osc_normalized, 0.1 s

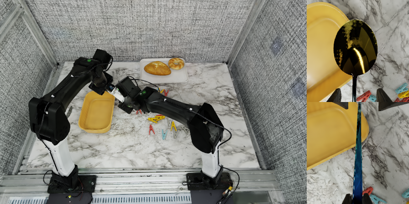R 341 80 154, 50 39 -77, 81 -52 27, 10. L 414 182 163, 33 2 -94, 79 -55 26, 44. Camera -158 -32 886, 56 -3 -83, -2 -100 2

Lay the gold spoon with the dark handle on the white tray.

[0.000, 0.000, 0.000, 0.000, 0.000, 0.000, 1.00, -0.004, 0.021, 0.052, 0.010, 0.019, -0.020, 0.02]
